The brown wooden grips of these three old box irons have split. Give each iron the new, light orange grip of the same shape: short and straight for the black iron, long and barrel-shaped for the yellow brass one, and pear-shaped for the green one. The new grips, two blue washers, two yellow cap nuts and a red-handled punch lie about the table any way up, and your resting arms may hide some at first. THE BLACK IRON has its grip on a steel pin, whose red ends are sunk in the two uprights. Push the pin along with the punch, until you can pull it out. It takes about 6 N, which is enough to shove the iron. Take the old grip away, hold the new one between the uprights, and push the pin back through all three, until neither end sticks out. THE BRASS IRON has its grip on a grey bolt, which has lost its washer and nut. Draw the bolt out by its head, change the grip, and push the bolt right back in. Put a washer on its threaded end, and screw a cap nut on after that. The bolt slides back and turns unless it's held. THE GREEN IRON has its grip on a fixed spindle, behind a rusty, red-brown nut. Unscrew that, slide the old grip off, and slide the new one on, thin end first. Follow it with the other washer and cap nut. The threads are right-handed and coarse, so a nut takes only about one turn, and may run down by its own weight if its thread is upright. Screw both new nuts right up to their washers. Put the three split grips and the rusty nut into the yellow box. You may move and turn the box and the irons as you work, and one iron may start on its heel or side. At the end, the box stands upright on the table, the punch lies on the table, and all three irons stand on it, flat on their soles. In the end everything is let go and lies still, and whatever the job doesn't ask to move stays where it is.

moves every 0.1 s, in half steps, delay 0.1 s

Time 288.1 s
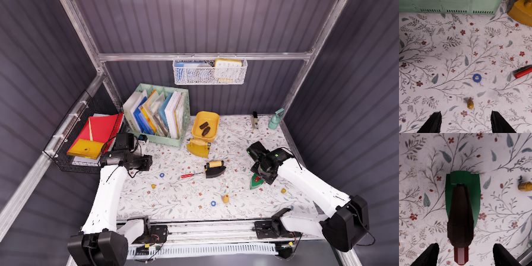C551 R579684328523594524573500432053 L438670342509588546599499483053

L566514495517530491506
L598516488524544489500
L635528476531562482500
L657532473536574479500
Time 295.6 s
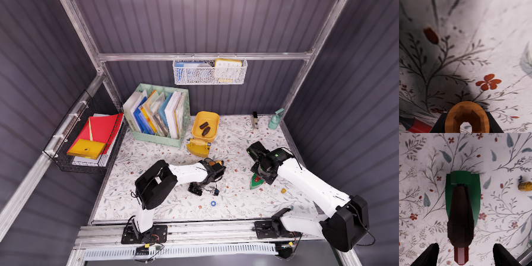C551 R579684328523594524573500432053 L494718323471595513470504405033

L467506486493502515500
L467506486493500515500
L467506486493500515500
L467506486493500515500
L467506486493500515500
R506492495492498500500 L474506488495500511500
R511482491483496501500 L483506488496500507500
R516458509471492512500 L492502493499500504500
R521444527464490522500 L499500496499500502500
R540466562465492531500
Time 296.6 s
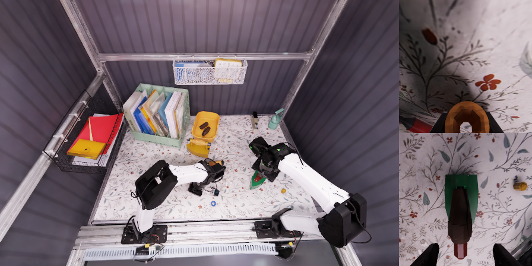C551 R580679331520596517573497432053 L494718323471595514470504405033

R551500578469492539500 L499500498
R546540554473492534500 L496500499498500499516
R529554528479490529500 L496500499498500499516
R504538507490488520500 L497500497498500501511
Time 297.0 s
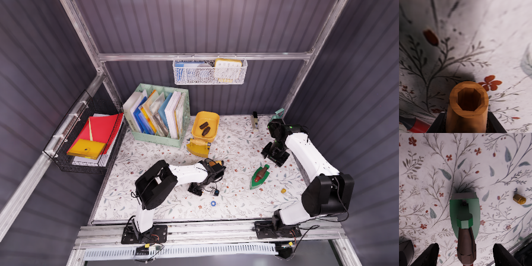C551 R591679343506600502570497429053 L494718324471595514470505405043

R496522501496490513500 L497496495
R494514498498494508500 L491480489496500505500
R497514495498498506500 L486466485493498508500
R499514496 L493436488494498506500
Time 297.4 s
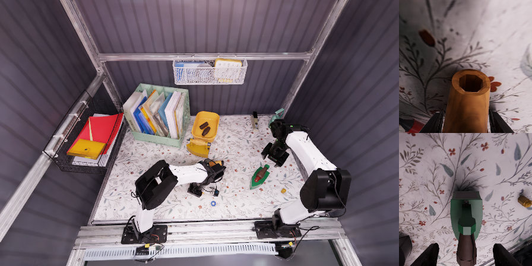C551 R591681344501600499573499432053 L493718323470594513470504405048

R499514496 L509410492498498501500
R501510496 L516414496501500496500
R500504500 L514428496504500493500
L518444497507508490490
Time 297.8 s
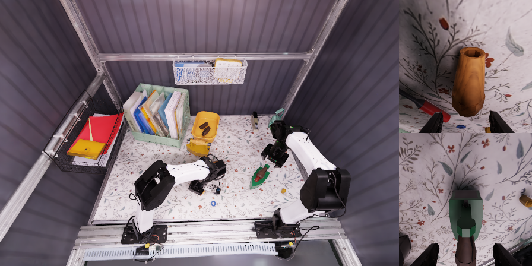C551 R591683344499600498574499432053 L495710323469594513469503405048

L529454502510516486490
L568442510526534470494
L603428519539552455500
L640410520558568440500
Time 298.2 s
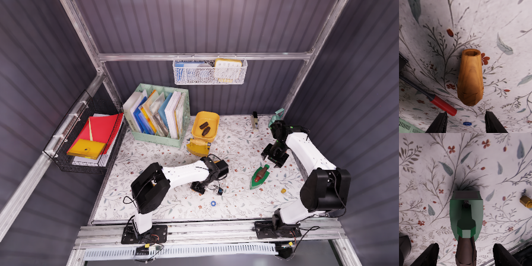C551 R591683344499600499574500432053 L500705323477595520460510409039

L664400519571576432500
L671406516578574430500
L674408518583568427500
L664410519582554429500
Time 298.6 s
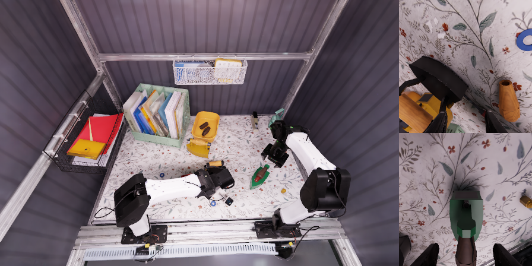C551 R591683344499600499574500432053 L519697320517587547437546438039

L658406517580544428500
L650400516577532427500
L641402516575524427500
L630416512572516430500
